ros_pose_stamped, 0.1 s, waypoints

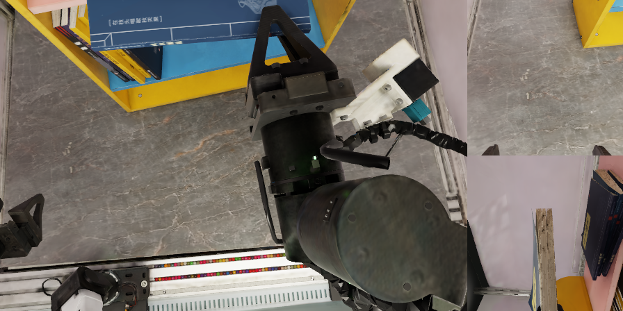R 295 -54 526, 99 9 5, 5 0 -100, 7. L 189 360 244, 70 0 -71, 0 -100 0, 66. Camera 142 -7 756, 18 -1 -98, -9 -100 0
right_pose: {position: {x: 0.2954, y: -0.0541, z: 0.5259}, orientation: {x: -0.510, y: 0.465, z: -0.489, w: 0.533}}
right_gripper: {position: 0.0071}
left_pose: {position: {x: 0.1887, y: 0.3600, z: 0.2445}, orientation: {x: -0.925, y: 0.000, z: -0.380, w: 0.000}}
left_gripper: {position: 0.0659}

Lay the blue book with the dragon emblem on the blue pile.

right_pose: {position: {x: 0.3252, y: -0.0568, z: 0.5159}, orientation: {x: -0.519, y: 0.460, z: -0.490, w: 0.528}}
right_gripper: {position: 0.0000}
left_pose: {position: {x: 0.1887, y: 0.3600, z: 0.2445}, orientation: {x: -0.926, y: 0.000, z: -0.378, w: -0.004}}
left_gripper: {position: 0.0652}
